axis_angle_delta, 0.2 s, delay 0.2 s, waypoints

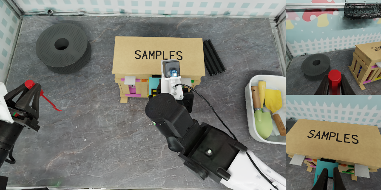R 329 -45 239, 87 14 -48, 16 -99 0, 12. L 286 274 286, 96 -24 -13, -25 -97 0, 18. Camera 122 1 729, 33 2 -94, 3 -100 -1

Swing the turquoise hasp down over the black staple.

right position: -0.5 0.9 -2.1; rotation: -0.30 0.95 0.12 5.8; gripper: 1.2
left position: 0.0 0.0 0.0; rotation: 0.49 0.22 -0.84 0.1; gripper: 0.0
